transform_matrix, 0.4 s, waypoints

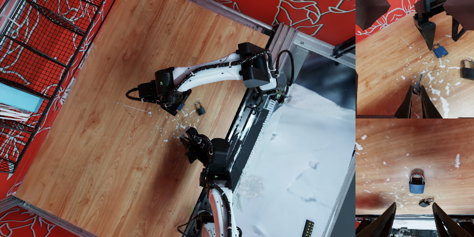R 297 -76 62, -23 6 -97, -15 -99 -3, 69. L 219 41 72, 77 -21 -60, -43 -87 -25, 18. Camera 251 39 872, 3 -7 -100, -90 -43 0
right matrix: 0.962 -0.155 -0.226 0.297 -0.144 -0.988 0.062 -0.076 -0.233 -0.027 -0.972 0.062; gripper: 0.069
left matrix: 0.467 -0.426 0.775 0.219 -0.448 -0.869 -0.208 0.041 0.762 -0.250 -0.597 0.072; gripper: 0.018

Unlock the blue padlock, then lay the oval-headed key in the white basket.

right matrix: 0.936 -0.164 -0.311 0.302 -0.140 -0.985 0.096 -0.077 -0.322 -0.047 -0.945 0.058; gripper: 0.070
left matrix: 0.373 -0.408 0.833 0.244 -0.395 -0.883 -0.255 0.026 0.839 -0.234 -0.491 0.104; gripper: 0.000
